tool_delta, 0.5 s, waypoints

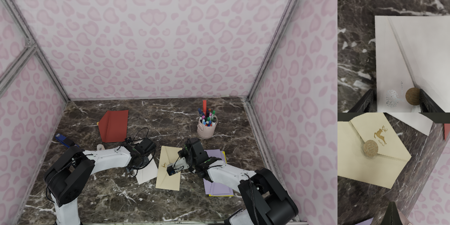R 64 845 427, -33 74 59, -45 -67 59, 0. L -164 901 419, -15 91 39, 91 -3 41, 66. Camera 917, 0 78 63, 100 0 0

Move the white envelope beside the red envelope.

R500500500500500500500 L498500501500499500490
